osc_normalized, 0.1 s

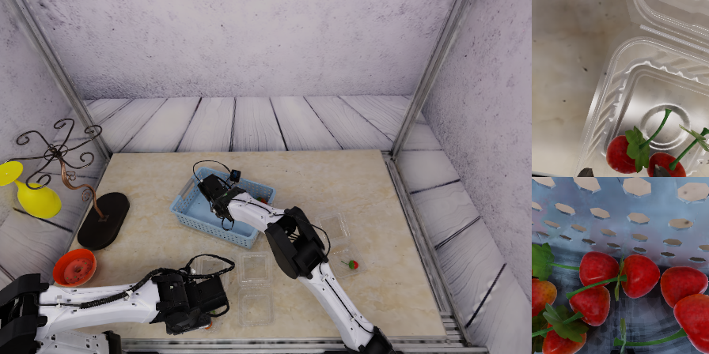R 487 57 21, 63 1 -78, -16 -98 -14, 0. L 106 123 40, 16 3 -99, 22 -98 1, 32. Camera -131 -67 874, 66 0 -75, 0 -100 -1

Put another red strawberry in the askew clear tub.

[-0.026, -0.019, 0.068, 0.000, 0.000, 0.000, 1.00, 0.002, -0.008, 0.084, -0.004, -0.002, 0.000, 0.27]
